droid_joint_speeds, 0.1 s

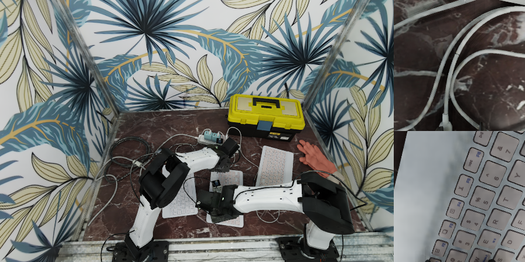R joints 72 105 63 -45 10 61, 126 -4 21, 16 1 -99, 18 -98 2, 40. L joints -47 120 82 -32 -14 -36, 344 -9 20, 38 -8 -92, -17 -99 1, 29. Camera -91 76 832, 63 1 -78, -2 -100 -3

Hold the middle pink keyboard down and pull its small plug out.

[-0.01, -0.01, 0.00, -0.01, 0.00, -0.01, 0.56, -0.01, 0.01, 0.05, -0.03, -0.01, 0.00, 0.68]
